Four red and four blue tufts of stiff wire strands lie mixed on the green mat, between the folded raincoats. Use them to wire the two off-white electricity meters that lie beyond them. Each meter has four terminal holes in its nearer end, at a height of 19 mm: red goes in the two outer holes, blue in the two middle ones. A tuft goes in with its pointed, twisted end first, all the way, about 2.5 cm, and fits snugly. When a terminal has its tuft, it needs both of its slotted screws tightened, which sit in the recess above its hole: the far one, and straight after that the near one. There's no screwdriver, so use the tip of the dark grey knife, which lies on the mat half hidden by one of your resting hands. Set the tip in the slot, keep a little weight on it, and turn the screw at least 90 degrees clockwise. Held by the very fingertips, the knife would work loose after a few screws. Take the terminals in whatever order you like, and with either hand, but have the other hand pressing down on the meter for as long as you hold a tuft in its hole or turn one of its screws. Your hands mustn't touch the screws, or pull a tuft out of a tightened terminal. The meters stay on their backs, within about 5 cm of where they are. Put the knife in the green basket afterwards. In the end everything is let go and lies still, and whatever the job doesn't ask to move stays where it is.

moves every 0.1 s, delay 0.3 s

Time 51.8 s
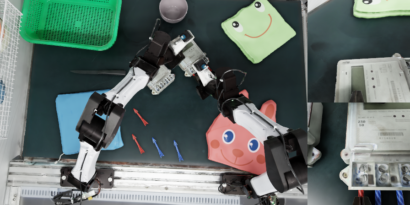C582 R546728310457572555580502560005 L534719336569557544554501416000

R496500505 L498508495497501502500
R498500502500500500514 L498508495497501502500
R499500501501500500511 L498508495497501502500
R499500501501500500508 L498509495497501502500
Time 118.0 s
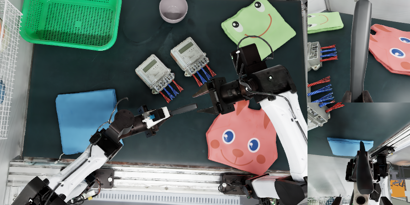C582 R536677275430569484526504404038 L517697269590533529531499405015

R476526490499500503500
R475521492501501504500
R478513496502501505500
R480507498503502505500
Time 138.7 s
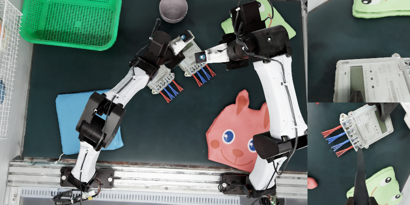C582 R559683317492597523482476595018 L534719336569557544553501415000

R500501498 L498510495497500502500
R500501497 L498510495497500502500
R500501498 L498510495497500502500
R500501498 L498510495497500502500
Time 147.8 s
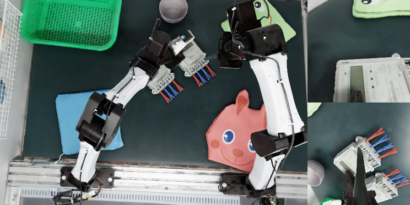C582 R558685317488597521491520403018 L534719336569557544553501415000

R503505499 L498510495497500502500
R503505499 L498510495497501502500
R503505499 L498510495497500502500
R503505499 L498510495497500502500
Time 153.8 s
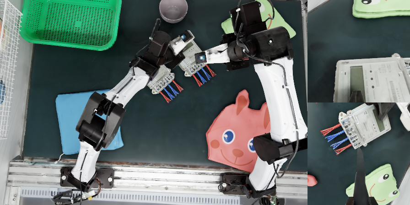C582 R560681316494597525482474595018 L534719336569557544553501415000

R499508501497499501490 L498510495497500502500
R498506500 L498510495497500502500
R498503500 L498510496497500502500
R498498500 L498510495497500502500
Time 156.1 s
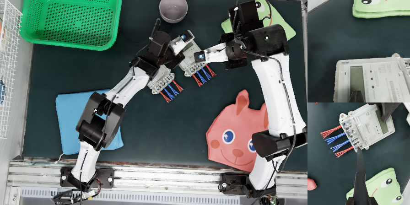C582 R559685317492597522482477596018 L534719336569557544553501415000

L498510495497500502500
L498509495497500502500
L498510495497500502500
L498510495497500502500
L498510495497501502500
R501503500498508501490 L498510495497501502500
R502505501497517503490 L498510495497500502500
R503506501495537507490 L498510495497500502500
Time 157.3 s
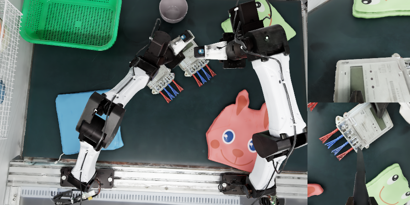C582 R560685317492597521510479597018 L534719336569557544553501415000

R502506497491579516490 L498510495497500502500
R501506496491580516490 L498510495497500502500
R500506496490580516490 L498510495497500502500
R499506496490580516490 L498510495497501502500
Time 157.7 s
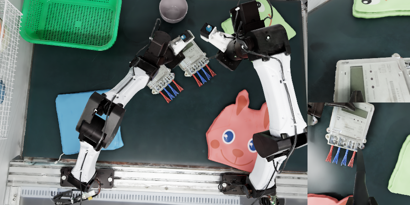C582 R561685316492598520580494560018 L534719336569557544553501415000

R498506496490579516490 L498510495497500502500
R497506496491579516490 L498510495497500502500
R497506496491579516490 L498510495497500502500
R496506497491578515490 L498510495497501502500
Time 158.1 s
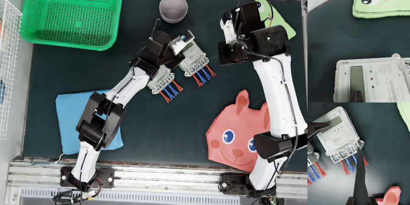C582 R561685316491598519600509497018 L534719336569557544553501415000

R495506497491577515490 L498510495497500502500
R495505498492563511490 L498510495497500502500
R495505498494549509490 L498510495497500502500
R495505499495530505490 L498510495497500502500
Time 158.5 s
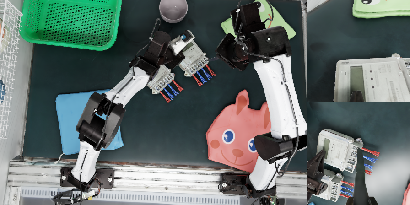C582 R561685315490598519567521429018 L534719336569557544553501415000

R496506499497517502490 L498510495497500502500
R498488495502508501490 L498510495497501502500
R500471491506503501490 L498510495497500502500
R500472492507501501490 L498510495497500502500
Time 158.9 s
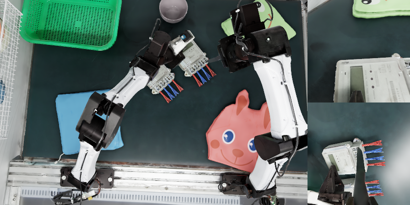C582 R560685314489598519531522408018 L534719336569557544553501415000

R499473493506500500490 L498510495497500502500
R499474496507499500490 L498510495497501502500
R498476498507499500490 L498510495497501502500
R498476500508492498490 L498510495497500502500
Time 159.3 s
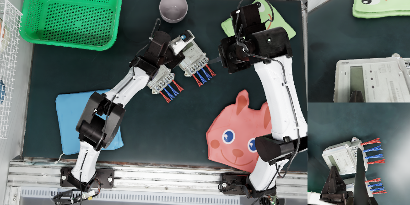C582 R560684313489598518529521406018 L534719336569557544553501415000

R498476500509485497490 L498510496497500502500
R498477500511466492490 L498510496497500502500
R499479500512450488490 L498510495497500502500
R498481501513435484490 L498510495497500502500
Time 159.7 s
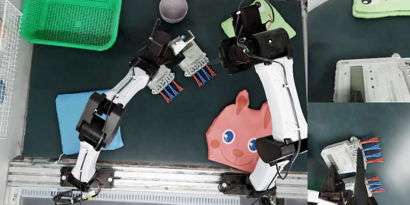C582 R560683312488598519535522409018 L534719336569557544553501415000

R497482501514425481490 L498510495497500502500
R497483502515418480490 L498510495497500502500
R497483504516415479490 L498510495497500502500
R497483504516413479490 L498510495497501502500
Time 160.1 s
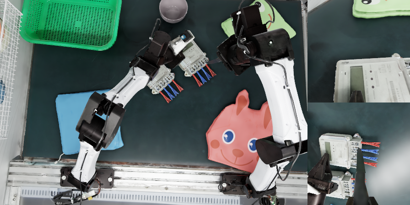C582 R559683312489598518581520445018 L534719336569557544553501415000

R496484505516412479490 L498510495497501502500
R494484505516412479490 L498509495497500502500
R493485506516412478490 L498510495497500502500
R493488506516411478490 L497510495497500502500
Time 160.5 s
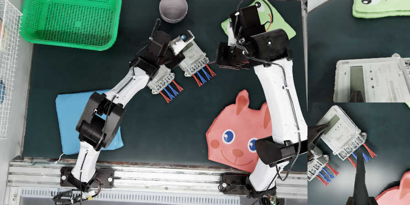C582 R559682312489598518597506522018 L534719336569557544553501415000

R493491506515411478490 L498510495497500502500
R493492507514416479490 L498510495497500502500
R492493507514420480490 L498510495497500502500
R493495507511437484490 L498510495497501502500
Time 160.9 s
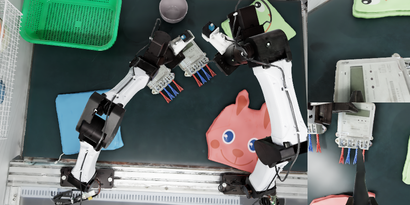C582 R557681312490598520557489581018 L534719336569557544553501415000

R494498506508452487490 L498510495497500502500
R496500507506469491490 L498510495497500502500
R497503507504481494490 L498510495497500502500
R497505507502489496490 L498510495497500502500
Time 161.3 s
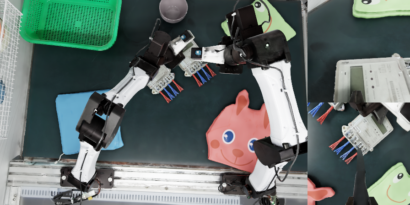C582 R556680312490597522495477597018 L534719336569557544553501415000

R497507508501493497490 L498510495497500502500
R496508508500496498490 L498510495497500502500
R497505507501497498490 L498510495497500502500
R497500506502497499490 L498510495497500502500
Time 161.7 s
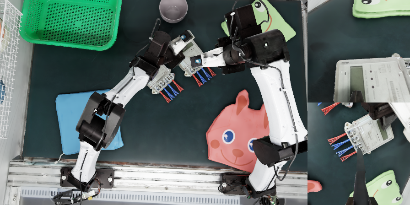C582 R555682313491597521481477596018 L534719336569557544553501415000

R497497506503497499490 L498509495497500502500
R497497506503497499490 L498510495497500502500
R497497506503497499490 L498510495497500502500
R497497506503497499490 L498510495497500502500
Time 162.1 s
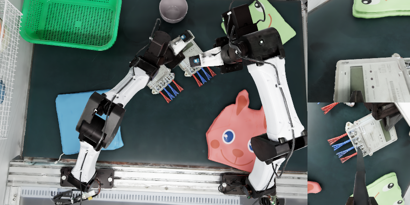C582 R555683314491597520481478596018 L534719336569557544553501415000

R497498504503498499490 L498510495497500502500
R499499502 L498510495497500502500
L498510495497501502500
L498510495497501502500
L498509495497500502500
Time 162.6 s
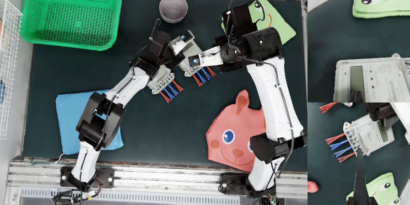C582 R554683314491597522478476595018 L534719336569557544553501415000

L498509495497500502500
L498510495497500502500
L498510495497500502500
L498510495497500502500
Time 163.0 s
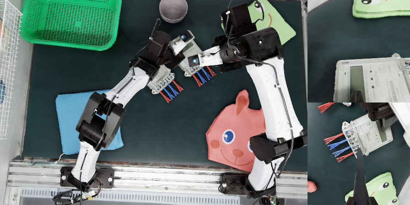C582 R554683315492597522478476595018 L534719336569557544553501415000

R500498500 L498510495497500502500
R500498500 L498510495497500502500
R501491498501500501490 L498510495497501502500
R502485496503500502490 L498510495497500502500
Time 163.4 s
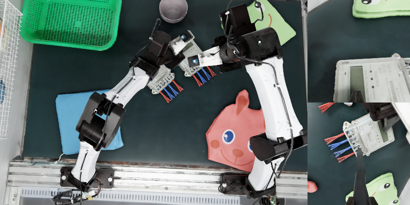C582 R554683315492597522478477595018 L534719336569557544553501415000

R504485497503501502490 L498510495497500502500
R506485498503501502490 L498510495497500502500
R510488500502502501490 L498510495497500502500
R513491501501503501490 L498510495497501502500
R516492503501504501490 L498510495497501502500
R517492504502504501490 L498510495497500502500
R512496504501503501490 L498510495497500502500
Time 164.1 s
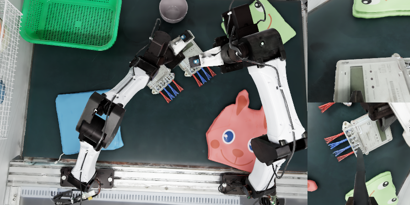C582 R556681315492597524479475595018 L534719336569557544553501415000

R507499504 L498510495497500502500
R503502502499501500490 L498510495497500502500
R502504502 L498510495497500502500
R502505502 L498510495497501502500
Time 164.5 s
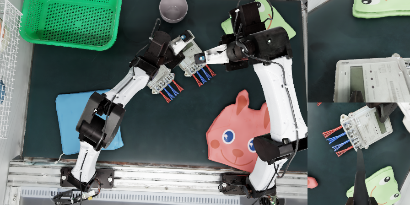C582 R559681316492597524482475595018 L534719336569557544553501415000

R502506503 L498510495497500502500
R502506503 L498510495497500502500
R502506503 L498510495497500502500
R502505503 L498510495497501502500
R502505502 L498510495497500502500
R502505502 L498510495497500502500
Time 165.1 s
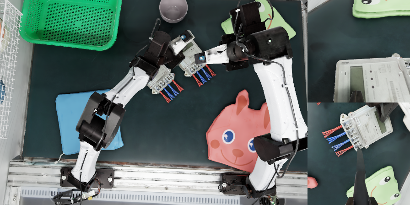C582 R559682316492597524482475595018 L534719336569557544553501415000

R502505502 L498510495497500502500
R502505502 L498510495497500502500
R501505502 L498510495497500502500
R500504501 L498510495497501502500
L498510495497501502500
L498510495497500502500
R500498500 L497510495497500502500
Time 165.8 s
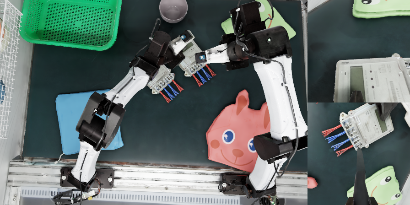C582 R560683316493597523483476596018 L534719336569557544553501415000

R500498500 L498510495497500502500
R499498500 L498510495497500502500
R500498500 L498510495497500502500
R500498500 L498510495497500502500
R500498500 L498510495497501502500
R500498500 L498510495497501502500
R500498500 L498510495497500502500
R499500500499500500490 L498510495497500502500
R499502501 L498510496497500502500
R499505502 L498510495497500502500
R499510501497500500490 L498510495497500502500
R499510501497500500490 L498510495497500502500
R499510500497500500490 L498510495497501502500
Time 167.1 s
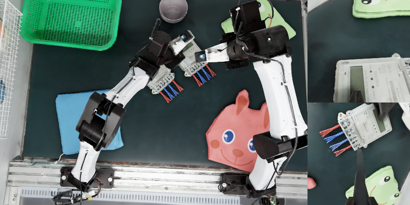C582 R560683317492597524483475595018 L534719336569557544553501415000

R499507500 L498510495497501502500
R499505499 L498510495497500502500
R499505499 L498510495497500502500
R500505498 L498510495497500502500
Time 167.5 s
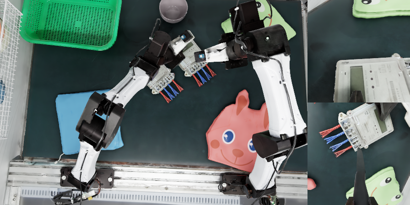C582 R560684317493597523483476596018 L534719336569557544553501415000

R500505498 L498510495497500502500
R500505499 L498510495497500502500
R500504499 L498510495497501502500
R500504499 L498509495497501502500
R500504499 L498510495497500502500
R500504500 L498510495497500502500
R500504500 L498510495497500502500
R500504500 L498510495497500502500
R500504500 L498510495497500502500
R500503500 L498510495497501502500
R499503499 L498510495497500502500
R499503500 L498510495497500502500
R499503500 L498510495497500502500
R499503500 L498510495497500502500
R499503500 L498510495497501502500
R500503500 L498510495497501502500
R500503499 L498510495497500502500
R501503498498500499490 L497510496497500502500
R501503497 L497510495497500502500
R501503498 L498510495497500502500
R501503498 L498510495497500502500
R501503498 L498510495497500502500
R501503498 L498510495497501502500
R501503498 L498510495497501502500
R501503498 L498510495497500502500
R501503498 L498510495497500502500
R501503498 L498510495497500502500
R501503498 L498510495497500502500
R501503498 L498510495497500502500
R501503498 L498510495497501502500
R501503498 L498510495497501502500
R501503498 L498510495497500502500
R501503497 L497510496497500502500
R501503497 L497510495497500502500
R502503496 L498510495497500502500
R502503496 L498510495497500502500
R502503496 L498510495497500502500
R502503496 L498510495497501502500
R502503496 L498510495497500502500
R502503496 L498510495497500502500
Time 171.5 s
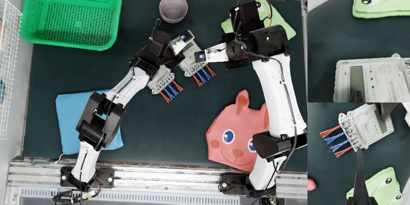C582 R560684317492597523483476596018 L534719336569557544553501415000

R502503496 L498510495497500502500
R502503496 L498510495497501502500
R502503496 L498510495497501502500
R502502496 L498510495497500502500
R502503496 L498510495497500502500
R502503496 L498510495497500502500
R502502496 L498510495497500502500
R502503496 L498510495497500502500
R502503496 L498510495497501502500
R501501496 L498510495497501502500
R501499497 L498510495497500502500
R500497498500500500490 L498510495497500502500
R500495498 L498510495497500502500
R500495498 L498510495497500502500
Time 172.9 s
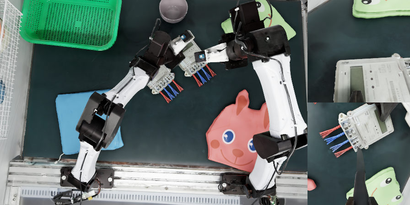C582 R560684317492597523483476596018 L534719336569557544553501415000

R500495498 L498510495497500502500
R501495498 L498510495497501502500
R501495498 L498510495497501502500
R500495498 L498510495497500502500
R500495497 L498510495497500502500
R500495498 L497510496497500502500
R501495498 L498510495497500502500
R501495498 L498510495497500502500
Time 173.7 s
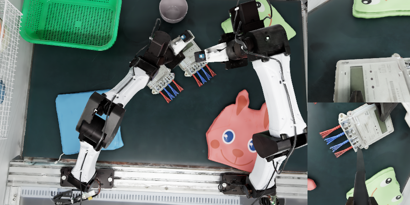C582 R560684317492597522483476596018 L534719336569557544553501415000

R501495498 L498510495497500502500
R501495498 L498510495497501502500
R501496498 L498510495497501502500
R500496498 L498510495497500502500
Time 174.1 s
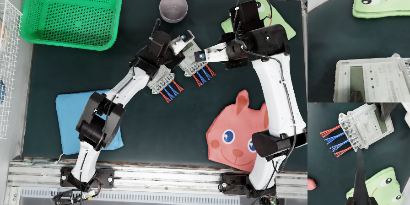C582 R560684317492597522483477596018 L534719336569557544553501415000

R500496500 L498510495497500502500
R500496500 L497510495497500502500
R500496500 L498510495497500502500
R500496500 L498510495497500502500
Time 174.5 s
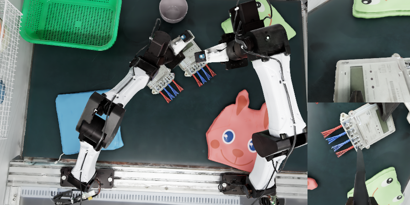C582 R560684317492597521483478596018 L534719336569557544553501415000

R500496500 L498510495497500502500
R500496500 L498510495497501502500
R500496500 L498510495497501502500
R500496500 L498510495497500502500
R500496500 L498510495497500502500
R500498501 L498510495497500502500
R500501501 L498510495497500502500
R501503502500500500490 L498510495497500502500
R500504502 L498510495497501502500
R500503502 L498510495497501502500
R500503502 L498510495497500502500
R500503502 L498510495497500502500
R500503502 L498510495497500502500
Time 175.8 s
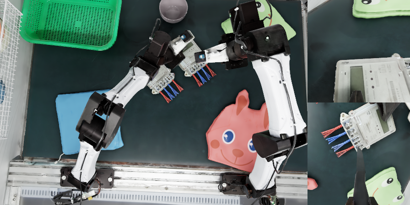C582 R560684317492597522483477596018 L534719336569557544553501415000

R500503502 L498510495497500502500
R500503502 L498510495497500502500
R500503502 L498510495497501502500
R500503502 L498510495497501502500
R500503502 L498510495497500502500
R500503501 L498510495497500502500
R500503501 L497510495497500502500
R500503500 L498510495497500502500
R500503500 L498510495497500502500
R500503500 L498510495497500502500
R500503500 L498510495497501502500
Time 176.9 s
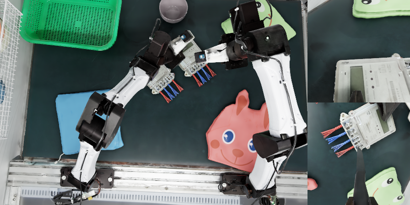C582 R560685317492597522483477596018 L534719336569557544553501415000

R500502500 L498510495497501502500
R500502500 L498510495497500502500
R500502500 L498510495497500502500
R500502501 L498510495497500502500
R498504500498511502490 L498510495497500502500
R497506500496522504490 L498510495497500502500
R497506500494543509490 L498510495497501502500
R499506501493561513490 L498510495497501502500
R500506501492573516490 L498510495497500502500
R500506501491580517490 L498510495497500502500
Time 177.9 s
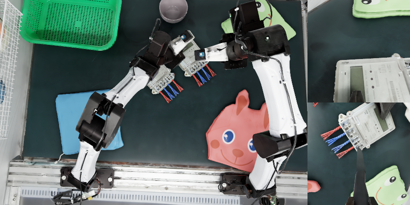C582 R560685317492597521506479598018 L534719336569557544553501415000

R499506500491583518490 L498510495497500502500
R499507499490584518490 L498510495497500502500
R499507499490585518490 L498510495497500502500
R499507499490585518490 L498510495497500502500
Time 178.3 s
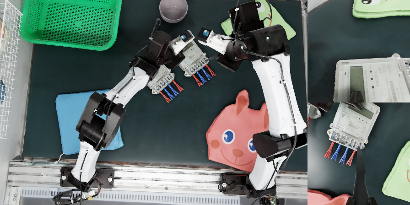C582 R560685316492598520572492569018 L534719336569557544553501415000

R498507499490585518490 L498510495497501502500
R498506499490585518490 L498510495497501502500
R498506499492573515490 L498510495497500502500
R498506499493561512490 L498510495497500502500
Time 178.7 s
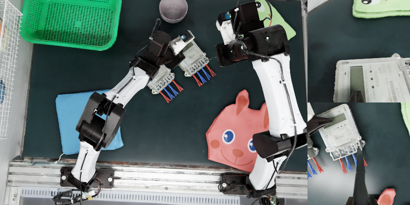C582 R560685316491598519599507507018 L534719336569557544553501415000

R499506500495540507490 L497510496497500502500
R500506500496525504490 L498510495497500502500
R501506500497514501490 L498510495497500502500
R501506500498508500490 L498510495497500502500
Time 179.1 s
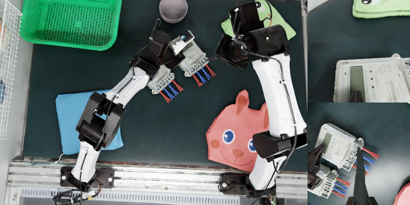C582 R560685315490598518584518448018 L534719336569557544553501415000

R500506501498505499490 L498510495497501502500
R500506501499503499490 L498510495497501502500
R501506500 L498510495497500502500
R501506501 L497510495497500502500
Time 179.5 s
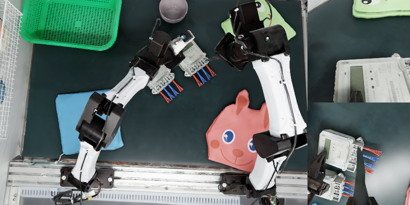C582 R560685315490598518578519440018 L534719336569557544553501415000

R501506500 L498510495497500502500
R501506500 L498510495497500502500
R501506500 L498510495497500502500
R501506500 L498510495497500502500
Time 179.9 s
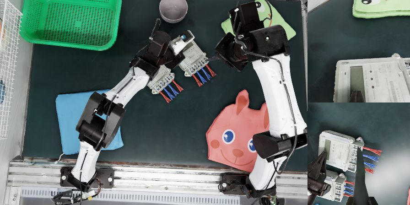C582 R560685315490598519576520438018 L534719336569557544553501415000

R501506500 L498510495497501502500
R500506500497514501490 L498510495497501502500
R500506500496528504490 L498510495497500502500
R499506500494545508490 L497510495497500502500
R498505501494557511490 L497510495497500502500
R498505501494559511490 L498510495497500502500
R498505502494556510490 L498510495497500502500
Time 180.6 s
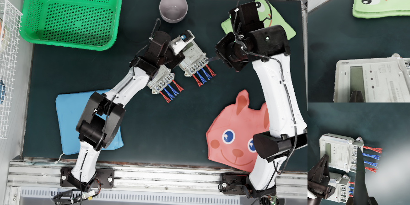C582 R560685315489598519561521424018 L534719336569557544553501415000

R498505501496539506490 L498510495497500502500
R498505501497524503490 L498510495497501502500
R500488495502511502490 L498510495497501502500
R502470489506505501490 L498510495497500502500
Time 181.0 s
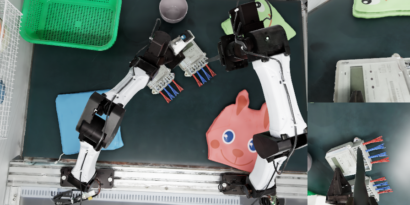C582 R559685315488597519511521403018 L534719336569557544553501415000

R502471489506502501490 L497510495497500502500
R501472490506500500490 L497510495497500502500
R501473490506499500490 L498510495497500502500
R501474491506499500490 L498510495497500502500
